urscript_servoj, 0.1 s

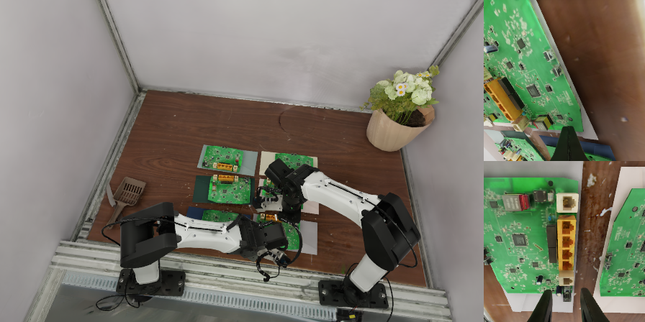R joints 42 98 67 -57 1 -43, 220 -107 56, -1 -2 -100, 100 -9 -1, 28. L joints -75 99 56 -30 -20 50, 146 -14 28, 38 -17 -91, -77 49 -41, 2. Camera -149 36 959, 54 2 -84, 5 -100 2
servoj([0.7287, 1.7114, 1.1696, -0.9872, 0.0174, -0.7430]) # right
rq_move(177) # right
servoj([-1.3121, 1.7257, 0.9715, -0.5309, -0.3405, 0.8676]) # left
rq_move(250) # left

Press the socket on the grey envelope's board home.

rq_move(176) # right
servoj([-1.3163, 1.7318, 0.9843, -0.4954, -0.3863, 0.8492]) # left
rq_move(249) # left
